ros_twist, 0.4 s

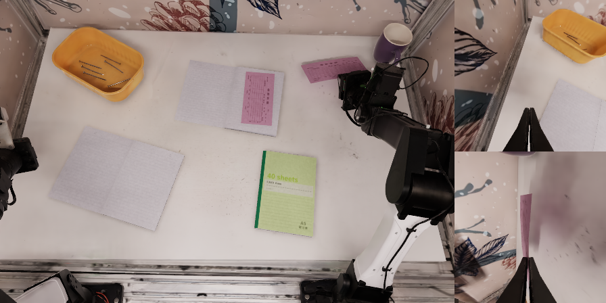R 555 -357 70, 84 15 -52, -51 -11 -85, 1. L 328 432 124, 69 14 -71, 20 -98 1, 0. Camera -1 -3 854, 39 -4 -92, -2 -100 3

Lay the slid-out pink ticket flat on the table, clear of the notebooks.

right_twist: {linear: {x: 0.043, y: -0.069, z: -0.018}, angular: {x: 0.00, y: 0.01, z: -0.24}}
right_gripper: {position: 0.000}
left_twist: {linear: {x: 0.000, y: 0.000, z: 0.000}, angular: {x: 0.00, y: 0.00, z: 0.00}}
left_gripper: {position: 0.000}
